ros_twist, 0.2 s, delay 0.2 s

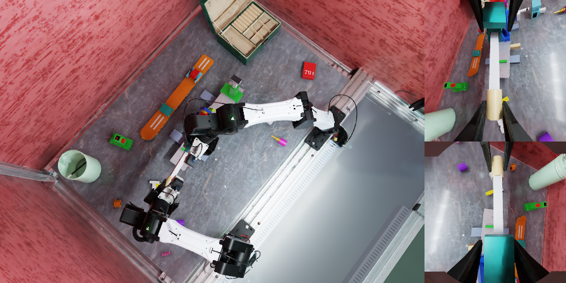R 335 136 204, 21 51 -83, 93 17 33, 47. L 318 287 185, 37 -66 -66, -92 -16 -35, 23. Camera 149 255 1323, 13 -16 -98, -77 -64 0

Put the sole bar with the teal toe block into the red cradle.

right_twist: {linear: {x: 0.000, y: 0.000, z: 0.000}, angular: {x: 0.00, y: 0.00, z: 0.00}}
right_gripper: {position: 0.047}
left_twist: {linear: {x: 0.000, y: -0.001, z: -0.002}, angular: {x: 0.00, y: 0.00, z: 0.00}}
left_gripper: {position: 0.000}
